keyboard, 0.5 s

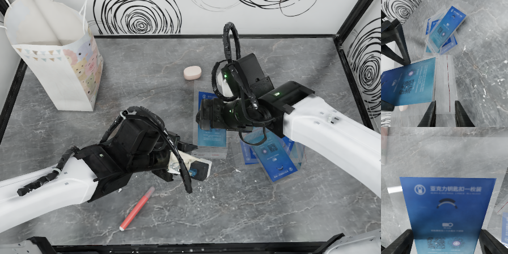R 68 573 325, -39 85 35, 92 37 13, 79. L 10 593 246, 72 61 34, -15 61 -78, 23. Camera 721, 1 88 47, 100 -1 0

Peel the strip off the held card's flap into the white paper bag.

R> x14 L> f1 s1 x23
